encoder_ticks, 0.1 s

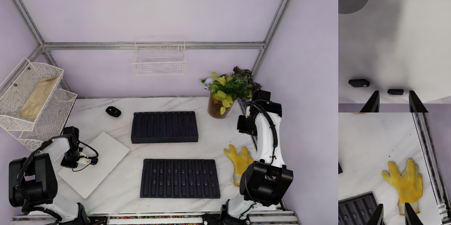R joints -19 92 94 -75 0 -1, 331 -410 212, 28 -9 -96, -30 -95 0, 27. L joints 12 94 54 -44 -19 108, 272 420 30, 3 34 -94, -100 8 0, 34. Camera -121 -55 905, 63 -2 -77, -2 -100 0
1831,3099,3120,1200,2044,2037,27,2187,3114,2657,1552,1831,3275,34

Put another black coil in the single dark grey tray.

1831,3099,3120,1200,2044,2037,27,2184,3109,2657,1551,1831,3272,8
